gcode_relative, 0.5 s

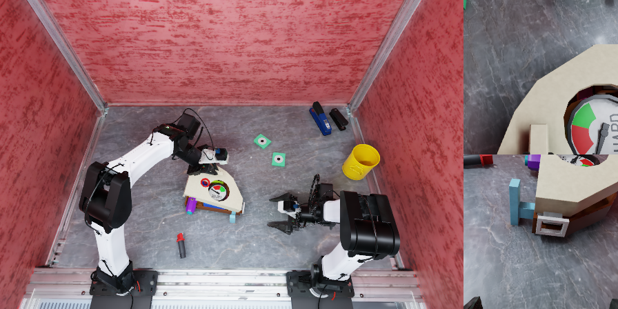R 219 -171 45, 17 93 -32, 98 -13 13, 80. L 343 30 116, -10 -62 -78, -99 16 -1, 12. Camera -83 -38 924, 52 1 -85, 1 -100 -1

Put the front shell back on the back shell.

T1 G91 G1 X0.0 Y0.0 Z0.0 A0.0 B0.0 C0.0 S79.5
T2 G91 G1 X0.9 Y4.3 Z1.9 A-0.2 B-0.1 C0.1 S0.0
